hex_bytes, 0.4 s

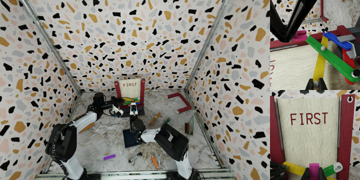R -30 621 456, -7 -24 97, 100 3 8, 13. L -106 649 494, 87 22 45, -24 97 -2, 8. Camera 865, -2 73 68, 100 2 0

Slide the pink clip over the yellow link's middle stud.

7B87FC8857F67F97FAFFF800800800800800800FFF
